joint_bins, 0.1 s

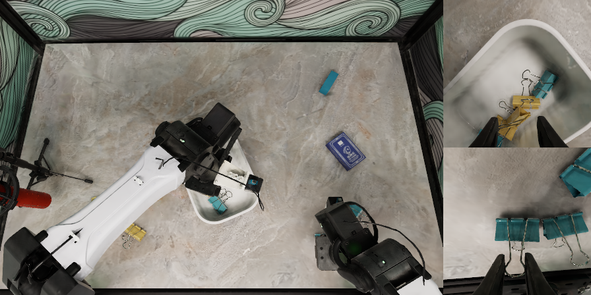R joints 27 62 36 -61 5 27, 144 -250 54, 9 -7 -99, -1 -100 7, 19. L joints -40 116 99 -65 12 69, 299 10 99, -4 -23 -97, -94 34 -5, 44. Camera 166 -4 753, 30 1 -95, 0 -100 -1

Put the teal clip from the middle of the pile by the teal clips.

127 128 128 128 127 127 0 128 128 128 128 128 128 120
